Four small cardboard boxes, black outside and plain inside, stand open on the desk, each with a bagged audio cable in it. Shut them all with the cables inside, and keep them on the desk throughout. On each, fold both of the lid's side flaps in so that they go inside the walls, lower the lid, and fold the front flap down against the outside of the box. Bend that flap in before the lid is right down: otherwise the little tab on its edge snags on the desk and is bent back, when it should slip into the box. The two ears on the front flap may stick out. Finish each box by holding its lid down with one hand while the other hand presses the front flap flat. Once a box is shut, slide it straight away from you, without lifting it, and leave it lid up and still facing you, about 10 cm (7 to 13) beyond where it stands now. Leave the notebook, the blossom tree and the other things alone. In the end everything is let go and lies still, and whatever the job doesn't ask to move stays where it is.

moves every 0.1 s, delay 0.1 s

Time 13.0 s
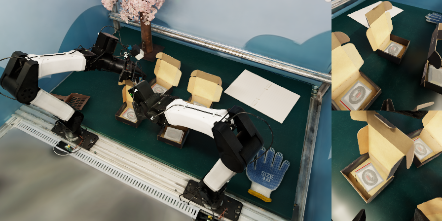C550 R481686411478566572594494534055 L481680444590544500501498400000

R500502499 L501496502
L500497501
L500498500
L500498500
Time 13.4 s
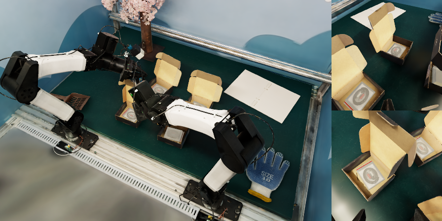C550 R481687410478566571594494535055 L481679445590544501502499400000

L500498500
L500498500
L500498500
L500498500
L500498500
L501498499
L501498499
L500498500
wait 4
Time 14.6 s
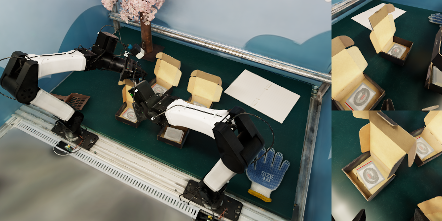C550 R481687410478566571594494535055 L481679445590544501502500400000

L496507486499508502500
L492514472499516504500
L492514472499515504500
L488516468499517505500
L485518466500519506500
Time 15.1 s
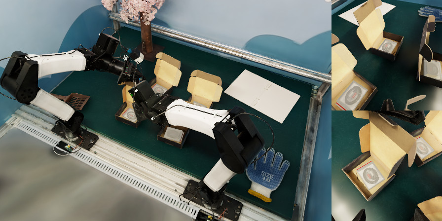C550 R481687410478566571594494535055 L479682439588547491490500401000

L485516468500518505500
L485516471499515505500
L494507485497506501500
L504496498496499496500
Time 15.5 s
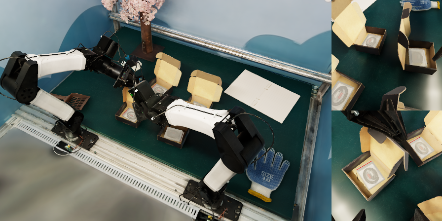C550 R481687410478566571594494535055 L476685433584551480476502403000

L509490510496493495500
L511489518497488495500
L501496518497493498500
L491502517499499499500
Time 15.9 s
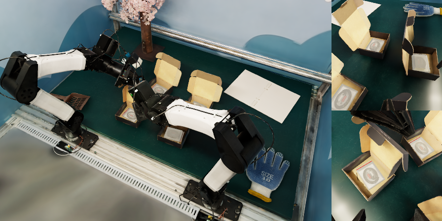C550 R481687410478566571594494535055 L478681437587546485482502402000

L476505518501508499500
L466505517502517497500
L472505505501517497500
L480511503501515496500
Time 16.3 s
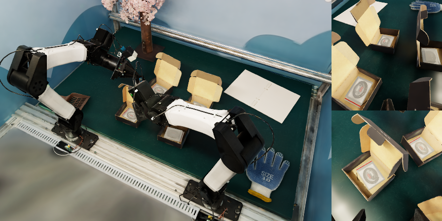C550 R481687410478566571594494535055 L471682448587547484478507403000

L485517504501510497500
L489516510500506497500
L492526510499502499500
L497534502497501499500
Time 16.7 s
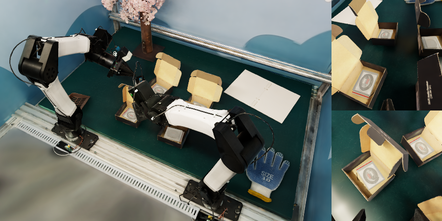C550 R481687410478566571594494535055 L467686452586546479471511405000

L499537499496501499500
L493536487492500502500
L488528476491499504500
L482515464493499507500
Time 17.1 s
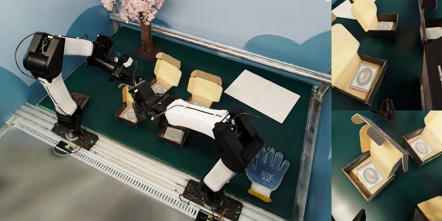C550 R481687410478566571594494535055 L466696450585547477470509405000

L478506457497499510500
L476502455502499513500
L475507452503499515500
L475520451502500517500
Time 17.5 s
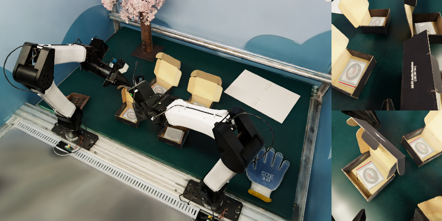C550 R481687410478566571594494535055 L461693441583554483470517406000

L475529452501499518500
R498500502500499501500 L478536459501499518500
R496500504501498501500 L480540465502498518500
R492507516502495502500 L482541471500499517500
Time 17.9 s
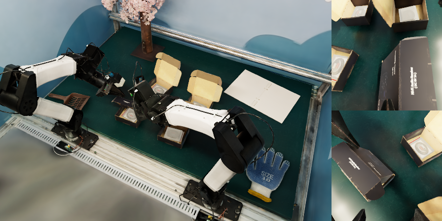C550 R480687411478566572594494535055 L456698428575565487464523409000

R487514525502492503500 L484542476498499516500
R487523532501492502500 L481532477496499513500
R488526534501492502500 L478523475495499510500
R488517525502492503500 L480515478494498507500
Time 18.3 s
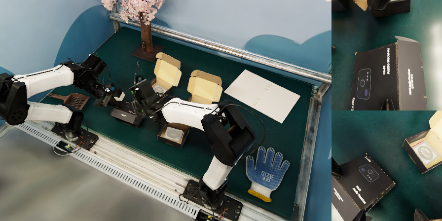C550 R479695419476567571592493538055 L453705422568572487460522411000

R490514520502494503500 L476515470494498506500
R491505512502495503500 L479516474492498506500
R493500507502496503500 L483517478492498506500
R495498503501497503500 L488515486492498506500
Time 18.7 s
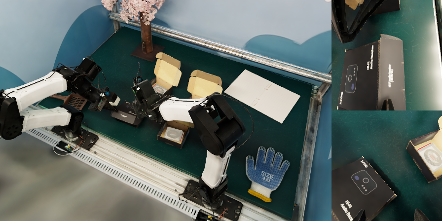C550 R477699424473566571591493541055 L449704417568572489460524411000

R497496502501497503500 L491515490492498506500
R498498501500498502500 L492515491493499505500
R499499501 L492514491493499505500
R499498501 L493512493494499504500
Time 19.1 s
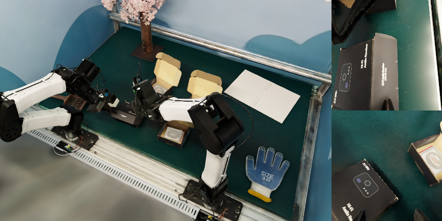C550 R477699424472565571591494542055 L448707415566574486460518410000

L496507496497499503500
L498503499
L500501500
hold
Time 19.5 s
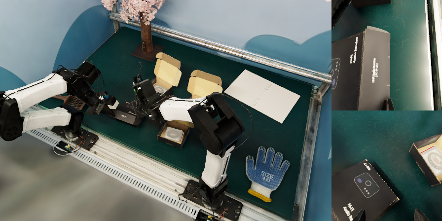C550 R477699424471565570590495543055 L447708414564575485461516409000

hold
hold
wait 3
R499503505 L502502497502497504500
R497508509 L504504494504494508500
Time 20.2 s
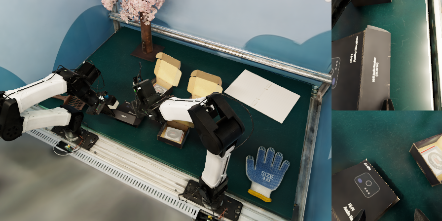C550 R477699424471565570590495543055 L447708414563576485461515409000

R497518512 L505506490505496507500
R497526514 L505507494505495504500
R497520510500500500500 L503506502503494502500
R498516506 L503511505503495501500
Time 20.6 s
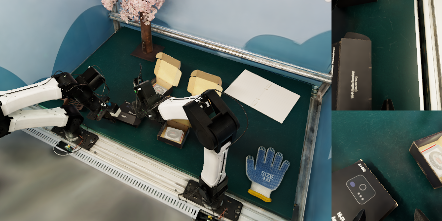C550 R477705428472566570591495542055 L448711408558580486456516411000

R498512502 L504512507503496499500
R499513500 L504514505503498498500
R500516498 L505510505503499497500
R501516497498500498500 L506506505503500496500
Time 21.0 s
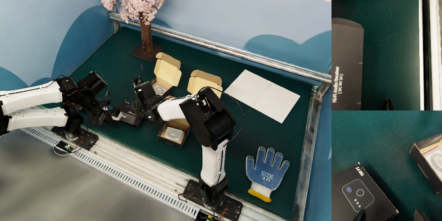C550 R476706429471564571591495542055 L447717408556582488459515410000

R501515497497500498500 L506504505503500496500
R501514497497500498500 L505504504502500497500
R501514497 L505504503502500497500
R501514497 L504504503
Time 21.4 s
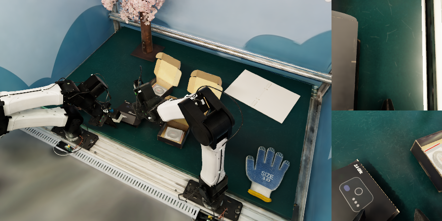C550 R476708429471565571591495542055 L447719408557581488459515410000

R501513497 L504503503
R501512497 L504500503
R501511497 L505497503502500498500
R502511496 L505496503
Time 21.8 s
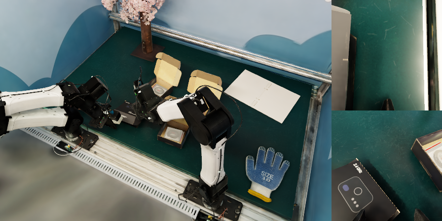C550 R476708429471565571591495542055 L447721408557581488459515410000

R502511496 L504496503
R502511496 L504496504
R501510497 L504496504
R500507498 L503497503
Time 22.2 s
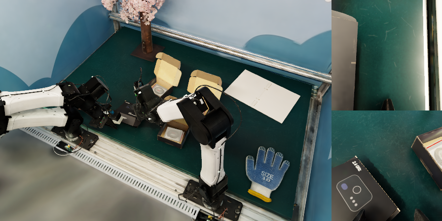C550 R477710428472566570591494542055 L448721409558581489459516410000

R500503499 L502497502
L501498501
L501498501
L501498501
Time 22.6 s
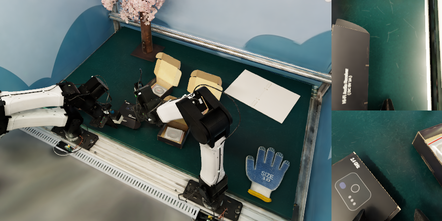C550 R477711428472566569591494542055 L448721409558581489459517410000

L501498501
L501498501
L501497501
L501497501
L501498500
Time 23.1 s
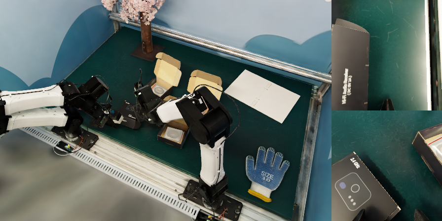C550 R477711428472566569591494542055 L448720409558581489459517410000

hold
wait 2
L503498501500502497500
L505497503500504494500
L508496511500504491500
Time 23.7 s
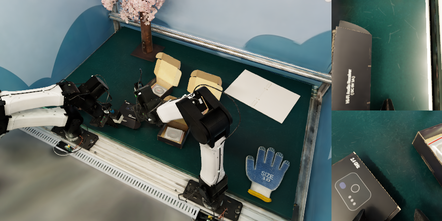C550 R477711428472566569591494542055 L448720410559580490460518410000

L509497516499503490500
R499502501501499501500 L510499518498503491500
R498504502 L511498518498503490500
R498511501 L510497511499504492500
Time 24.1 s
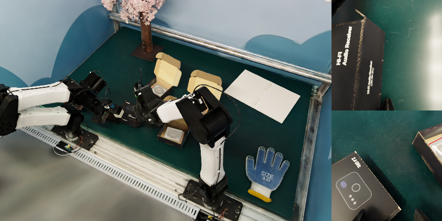C550 R477711428472566570591495542055 L449721416562577489464516408000

R498515501 L509494506501504493500
R499517500 L507494501501504494500
R500516500 L505494499501503496500
R501517499 L504495499500502496500
